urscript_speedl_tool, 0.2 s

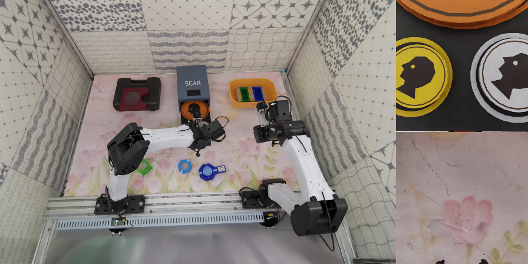R 254 764 426, -12 88 45, 97 1 24, 24. L 0 866 461, -5 83 55, 100 0 9, 14. Camera 941, 0 87 49, 100 0 0

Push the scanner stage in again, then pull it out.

speedl(in_tool([0.000, 0.000, 0.000, 0.00, 0.00, 0.00]), a=5) # right
rq_move(187) # right
speedl(in_tool([-0.035, 0.002, -0.022, 0.00, 0.00, 0.00]), a=5) # left
rq_move(255) # left
